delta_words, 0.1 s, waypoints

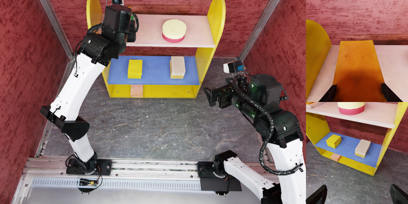R 238 522 397, -37 42 83, 91 0 40, 90. L -108 438 606, -4 33 94, 100 2 4, 56. Camera 923, 2 85 53, 100 -2 0

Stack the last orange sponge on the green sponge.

R down 1 tipaway 0 open 1 L right 6 up 7 away 19 tipaway 2 cw 2 tipright 1 close 10
